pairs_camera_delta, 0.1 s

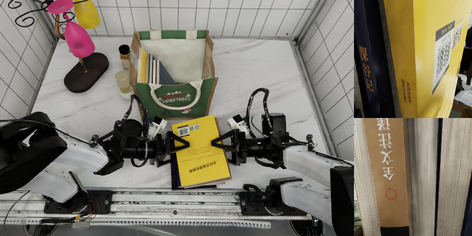R 124 98 711, -98 7 21, 22 52 83, 88. L 10 105 721, 94 9 33, 33 -50 -80, 92. Camera 752, 0 -49 -87

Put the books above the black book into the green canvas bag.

R: position x=-2 y=-7 z=-2 rotation rx=+2.0 ry=-0.6 rz=-0.2 grip=-8 | L: position x=+0 y=+0 z=+0 rotation rx=+0.0 ry=+0.0 rz=+0.1
